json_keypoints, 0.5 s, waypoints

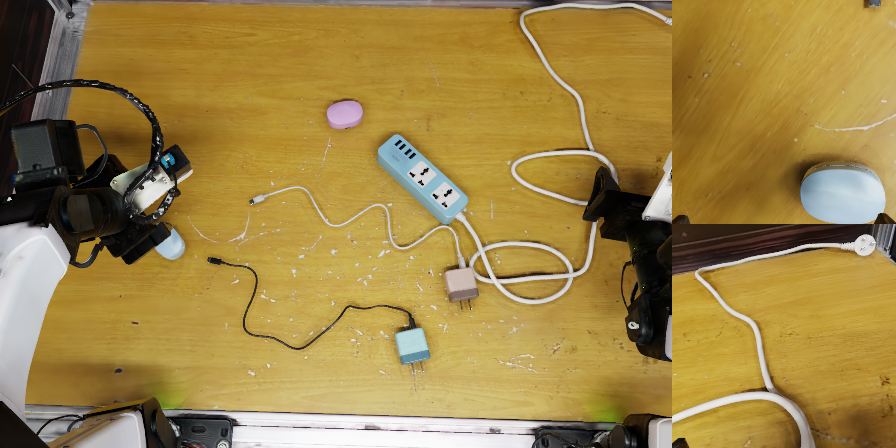R 368 -351 88, 94 -10 -32, -13 -99 -7, 95. L 309 335 102, 42 -13 -90, -75 -61 -26, 83. Camera 49 59 793, 33 2 -95, 3 -100 -1
{"right": {"points": [255.2, -338.5, 126.7, 375.7, -293.7, 92.2, 361.0, -407.5, 84.7]}, "left": {"points": [257.7, 350.7, 209.1, 270.2, 303.4, 88.1, 347.0, 366.2, 115.2]}}

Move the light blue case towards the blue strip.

{"left": {"points": [258.8, 335.7, 218.6, 228.7, 313.9, 94.6, 322.6, 337.5, 105.9]}}
